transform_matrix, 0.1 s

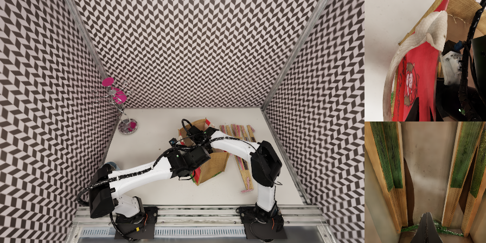R 276 -22 79, 9 6 -99, 41 -91 -1, 0. L 237 44 193, 69 -10 -71, 42 -75 52, 12. Camera -114 70 872, 64 1 -77, 0 -100 -1
right matrix: 0.907 0.413 0.088 0.276 0.409 -0.911 0.056 -0.022 0.104 -0.015 -0.995 0.079; gripper: 0.000
left matrix: 0.583 0.422 0.694 0.237 0.659 -0.745 -0.101 0.044 0.475 0.517 -0.712 0.193; gripper: 0.012

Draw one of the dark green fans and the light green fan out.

right matrix: 0.907 0.403 0.125 0.281 0.399 -0.915 0.053 -0.015 0.136 0.002 -0.991 0.069
left matrix: 0.584 0.421 0.694 0.237 0.659 -0.746 -0.102 0.044 0.475 0.516 -0.713 0.193; gripper: 0.000
